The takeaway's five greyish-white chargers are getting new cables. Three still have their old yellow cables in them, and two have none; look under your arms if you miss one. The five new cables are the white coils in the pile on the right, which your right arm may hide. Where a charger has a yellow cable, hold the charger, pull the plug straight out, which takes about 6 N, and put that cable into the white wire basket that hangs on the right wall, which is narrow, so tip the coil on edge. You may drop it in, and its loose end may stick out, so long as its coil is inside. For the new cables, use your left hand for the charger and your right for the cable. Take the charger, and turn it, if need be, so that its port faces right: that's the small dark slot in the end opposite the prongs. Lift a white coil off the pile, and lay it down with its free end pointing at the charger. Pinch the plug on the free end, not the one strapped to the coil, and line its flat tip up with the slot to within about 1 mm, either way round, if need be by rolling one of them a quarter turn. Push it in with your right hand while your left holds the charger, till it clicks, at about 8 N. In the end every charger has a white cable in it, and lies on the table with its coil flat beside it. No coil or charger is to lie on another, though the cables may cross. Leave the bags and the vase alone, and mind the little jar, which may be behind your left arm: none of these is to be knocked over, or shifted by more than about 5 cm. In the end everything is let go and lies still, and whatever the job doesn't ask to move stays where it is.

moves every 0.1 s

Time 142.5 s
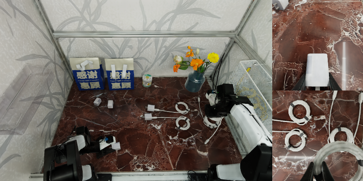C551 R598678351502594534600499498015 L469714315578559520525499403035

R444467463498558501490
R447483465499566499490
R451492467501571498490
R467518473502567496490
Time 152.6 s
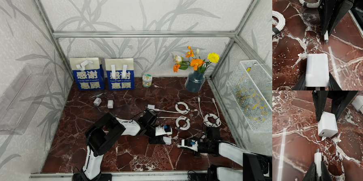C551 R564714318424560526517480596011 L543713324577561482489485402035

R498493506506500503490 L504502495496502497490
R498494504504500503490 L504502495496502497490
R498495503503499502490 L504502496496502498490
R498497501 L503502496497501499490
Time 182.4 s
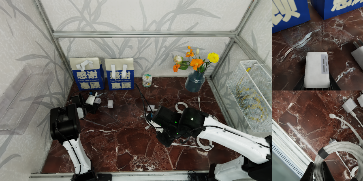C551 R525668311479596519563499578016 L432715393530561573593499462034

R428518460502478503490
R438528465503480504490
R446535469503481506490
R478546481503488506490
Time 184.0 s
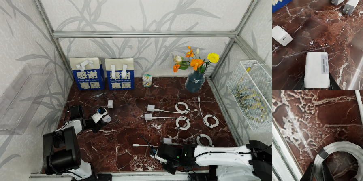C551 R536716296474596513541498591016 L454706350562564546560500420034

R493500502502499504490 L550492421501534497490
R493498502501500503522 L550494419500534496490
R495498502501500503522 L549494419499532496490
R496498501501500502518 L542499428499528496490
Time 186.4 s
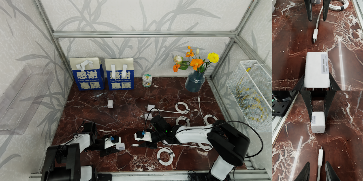C551 R502707319422562492491501600028 L475713314579561509512498401034

R499501500
R501502499
R501502500
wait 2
R496508501500506499500 L504500507500505500490
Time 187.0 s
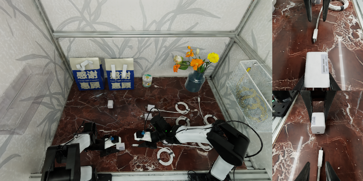C551 R501707319422562492490501600028 L475713314579561509512499401034

R490515502500511500500 L507500512500509500490
R491521503500511499500 L508503514500510500490
R496525505500510499500 L506507511500508500490
R500519509500508499500 L503506504500505500490
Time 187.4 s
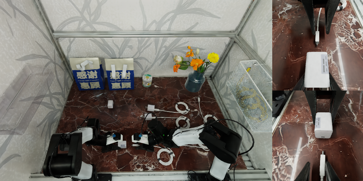C551 R498713318422562496496502600028 L477714317579561501503498400034

R501514508501506500500 L501504503
R502507505501505500500 L500502503
R503505504501504500500 L500501503
R504504503501504499500 L500502502
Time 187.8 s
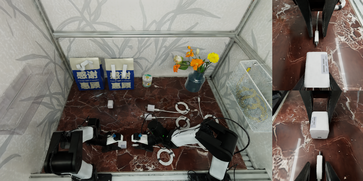C551 R498715319421561498498501600028 L478714317579561500501498400034

R504505502501503499500 L500502502
R505506501500503498500 L500502502
R505506501500503498500 L500501502
R504505501
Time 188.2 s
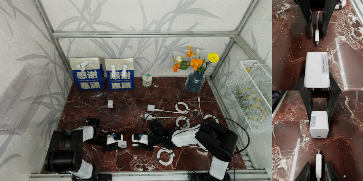C551 R498715319421562499500501600028 L478714318579561500501498400034

R502503501
hold
hold
hold
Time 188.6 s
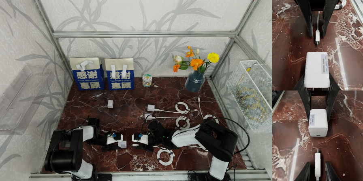C551 R499716320421562501501500600028 L478714318579561500501499400034

R501500499500499500472
R501500499500499500472
R501501499500499500490
R501501499500499500492
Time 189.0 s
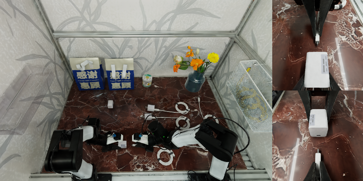C551 R499716320421562501501500600008 L478714318579561500501499400034

R501500499500500500492
R501500499500500500492
hold
hold
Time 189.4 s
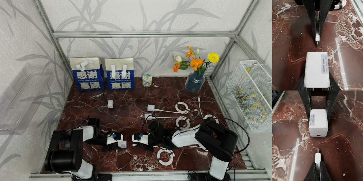C551 R499716320421562501501500600008 L478714318579561500501499400034

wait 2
R500493499510500499492 L500493500489500500490
R500486499521500499492 L500487500479500500490
R500483500535500499492 L500485499464499500490
R499480505547500501492 L500487491453499500490
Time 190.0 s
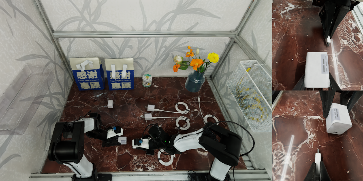C551 R500715316423563510498483598008 L478711323580559490501482402034

R496478513551501503492 L500490482447499500490
R495477517551502504492 L500489478447500501490
R494477519543503504492 L500487477456500501490
R493476519535504505492 L500486478464500501490
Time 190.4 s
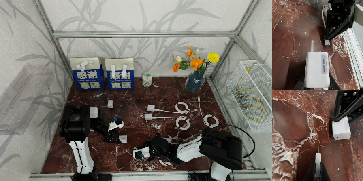C551 R500714316423555531494444583008 L478711323580550467501444417034

R493479518524504505492 L499486479475500501490
R494481515516503505492 L499488482482500501490
R494484512510503505492 L499490485487500501490
R494487509507502505492 L499492487489500501490
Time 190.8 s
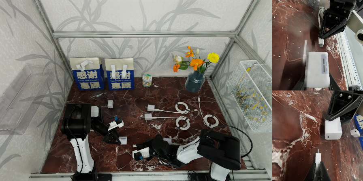C551 R500712318422549540496434575008 L478709321580546462501435424034

R495489507505501504492 L499494489491500501490
R496490505504501504492 L499494490491500501490
R496491504503501503492 L499495491492500501490
R497493503502501502492 L499497493494500501490
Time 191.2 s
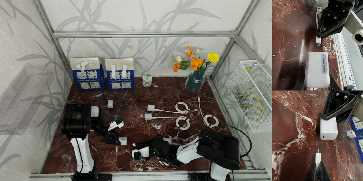C551 R499710319422546542498431572008 L478707319580543459501431428034

R498496502 L499498495497501501490
R498497501 L499500497
R498498500 L499501498
R498498500 L499501499
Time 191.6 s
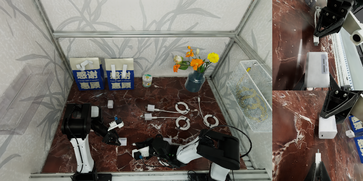C551 R499710320422545542499431572008 L478707318580543458501429430034

R498498500
R498498500
R498498500
R498498500
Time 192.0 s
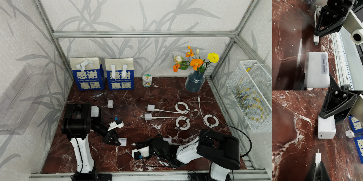C551 R499709320421545542499431572008 L478707318580543458501429430034

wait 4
R500499500500500501492
R500498500
R499497500500499502492
R499496500500499503492
R497497501
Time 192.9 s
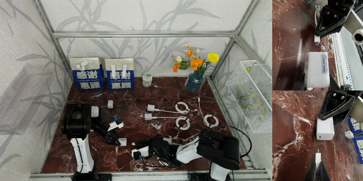C551 R498709320421544542499430572008 L478707318580543458501429430034

R495498501500500502492
R494499501
R493501501500501501492
R494503500
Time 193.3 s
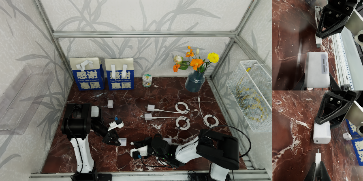C551 R496707320420542542500430571008 L478707318580543458501429430034

R495504499
R496503500499502500492
R496503501
R497504501
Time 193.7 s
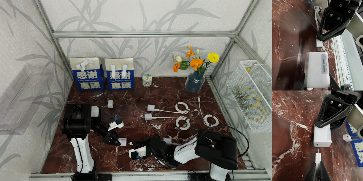C551 R494707320420542543501429570008 L478707318580543458501429430034

R499505501498502499492
R499506501498502499492
R499506500498502499492
R500507500498502499492
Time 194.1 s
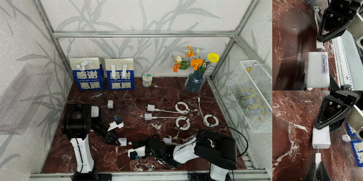C551 R493707320420541544501428570008 L478707318580543458501429430034

R500507500497502498492
R501507500497502498492
R501507500497502499492
R502507500
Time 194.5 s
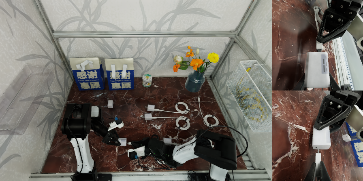C551 R493707320421542544501429570008 L478707318580543458501429430034

R502507500
R502506500
R502505500
R501503500
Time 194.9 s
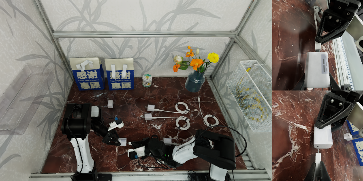C551 R493708320421543544502430571008 L478707318580543458501429429034

R501502500
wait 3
R500502500
hold
R499502500
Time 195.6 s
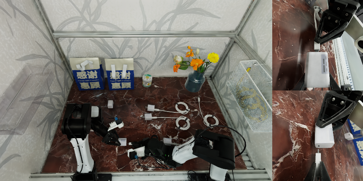C551 R493709320422543544502430572008 L478707318580543458501429429034

R498500500
R498499500
R497498500
R496498500
R496498500
R496498500
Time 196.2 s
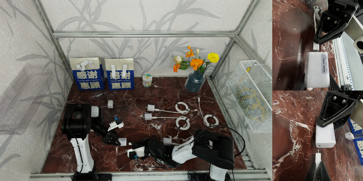C551 R493709320422544544502430572008 L478707318580543458501429429034

R496497500
R496497500
R496497500
R497498500
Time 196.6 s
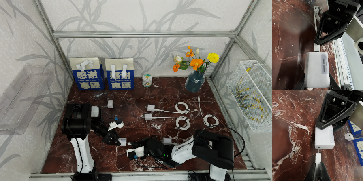C551 R492709320422543544502430572008 L478707318580543458501429429034

R498500500
R498500500
hold
R498499500
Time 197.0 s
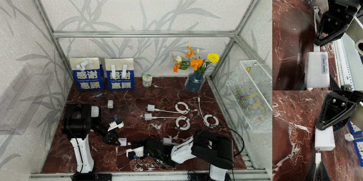C551 R492709320422543544502430572008 L478707318580543458501429429034

hold
R498500500
hold
hold
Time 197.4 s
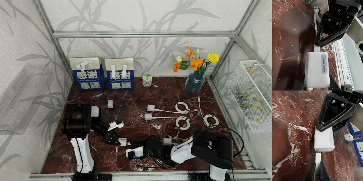C551 R491709320422543544502430571008 L478707318580543458501429429034

hold
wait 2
R491494495500497502492 L503498501499498498490
R482488492500495504492 L507495502499497497490
R477481487501492507492 L511493504499496494490
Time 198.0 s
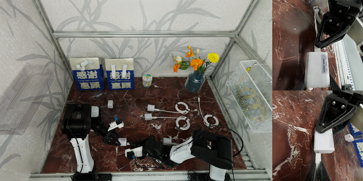C551 R490709320422544545501430571008 L478707318579544458501430429034

R472473483501489511492 L515489506499494492490
R467464478501486514492 L519485508499493489490
R461456473501483517492 L523482509498491487490
R462456473501483517492 L523482509498491487490
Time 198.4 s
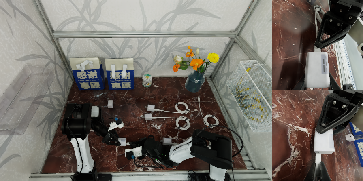C551 R490709320423545544501430572008 L478708318579545458501430428034

R463456473501483518492 L522481509498491487490
R475469482501489513492 L515486506498493491490
R486482491501494508492 L508491503498496495490
R494490496501497505492 L504494501498497497490
R502499501501500502492 L500497499498499500490
R501498501 L500497499
R501498500 L500497499
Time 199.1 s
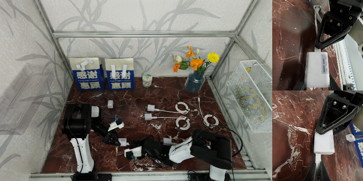C551 R490709320423545544501431572008 L478708318579545458501431428034

R501498500 L500496499497498499490
R501498500 L500496499497498499490
R501497500 L501496499497499499490
R501497500 L501496499
R501497500 L501496499
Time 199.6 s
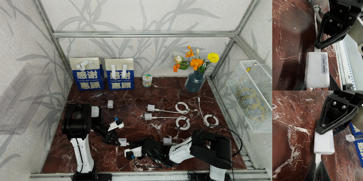C551 R490709320422544544501430572008 L478708318579545458501430428034

R501498500 L501497499
L501498500
hold
hold
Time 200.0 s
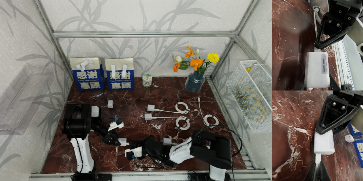C551 R490709320421543544502430571008 L478707318579544457501429429034

hold
hold
R500501501500500499528
R500501500500500499528
R500501500500500499521
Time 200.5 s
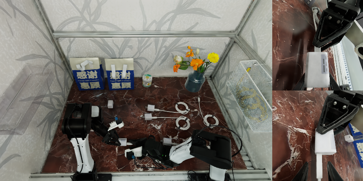C551 R490709320421543544502430571034 L478706318580542457501428431034

L500502501
L499503501
L499503501
R511492495 L499503501
R522484489 L499503501
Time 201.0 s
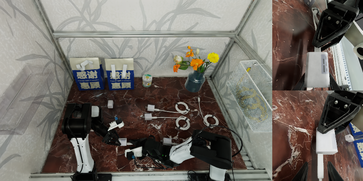C551 R491708319422544544501430572035 L478706318580542457501428431034

R533478489486502499500 L499503501
R536474491473505499500 L499503501
R533482495460507499500 L499505498513499501490
R533498497450508495500 L499506495523498502490
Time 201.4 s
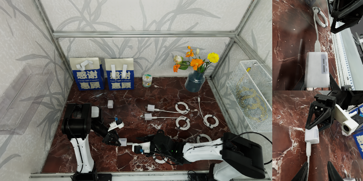C551 R500697320422549539508446584035 L478708317580544459501431428034

R528509493448506493500 L499507492537496502490
R525512488449505493500 L498507498548495502490
R521509483458503495500 L498511503550494502490
R516505482466502497500 L498513509549493502490
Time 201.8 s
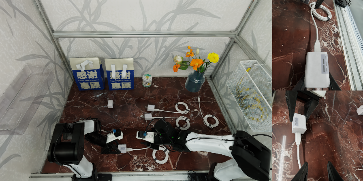C551 R507699322428566521514484598035 L478710309580558483504466406034

R509501483477500499500 L499514515540494501490
R504497486486499500500 L499513518532494500490
R501495490492499501500 L499508521521496499490
R500493494495499502500 L499502519514496499490
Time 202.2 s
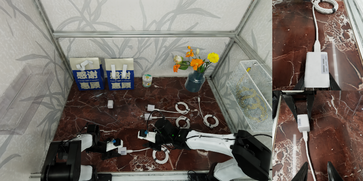C551 R509701319430570512514497599035 L478715309579561501507492401034

R499492496496499502500 L499498518510497499490
R498491497497500502500 L499498513507497499490
R498492498 L499497510505498499490
R499494498 L499497508504498499490
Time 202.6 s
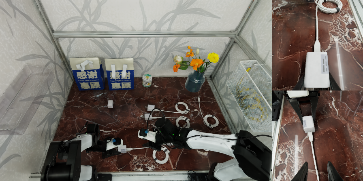C551 R509699318429569510514500599035 L478715312579561504508497400034

R500498499 L500497507504498499490
L500498505503498499490
L501498503
hold
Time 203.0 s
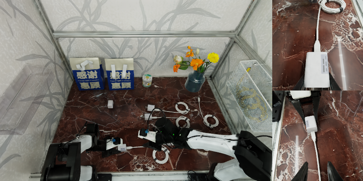C551 R509699318428569510514501599035 L477715313579561508510500400034

hold
hold
hold
hold
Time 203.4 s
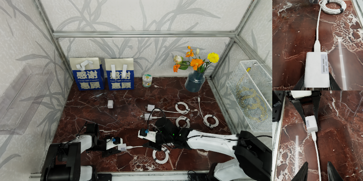C551 R509699318428569510514501599035 L478715313580560508510500401034

hold
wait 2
L500500499500501500525
L500500499500501500525
L500500499500501500523
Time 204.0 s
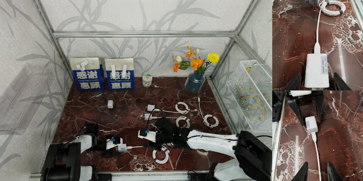C551 R509699318428569510514501599035 L478714313581559508510500400057

L499502499
L498502499
L498502499
L498502499
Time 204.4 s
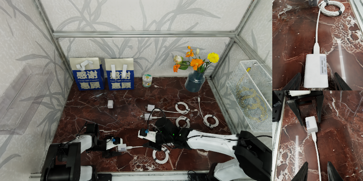C551 R509699318428569510514501599035 L478714313581559507509500400058

R518500509499512499500 L493491500
R537499518498525497500 L488479500
R562499529496541495500 L484467501500499502500
R577500537494552494500 L484462497
